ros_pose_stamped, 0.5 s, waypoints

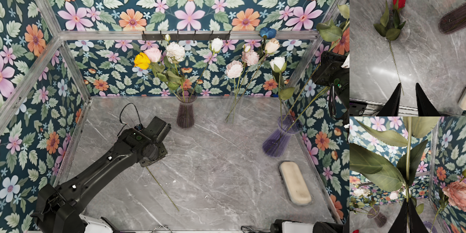R 345 -335 567, 100 -6 -3, -6 -99 -16, 3. L 270 141 173, 37 -7 -93, 41 -88 23, 29. Camera -119 61 886, 63 0 -77, 0 -100 0
right_pose: {position: {x: 0.3454, y: -0.3349, z: 0.5672}, orientation: {x: -0.714, y: 0.077, z: -0.695, w: 0.035}}
right_gripper: {position: 0.0032}
left_pose: {position: {x: 0.2701, y: 0.1408, z: 0.1732}, orientation: {x: 0.954, y: 0.232, z: 0.174, w: 0.080}}
left_gripper: {position: 0.0291}

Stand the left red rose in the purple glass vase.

right_pose: {position: {x: 0.3756, y: -0.3872, z: 0.5515}, orientation: {x: -0.716, y: 0.120, z: -0.688, w: -0.022}}
right_gripper: {position: 0.0000}
left_pose: {position: {x: 0.2595, y: 0.1614, z: 0.1204}, orientation: {x: 0.948, y: 0.317, z: 0.028, w: 0.002}}
left_gripper: {position: 0.0302}
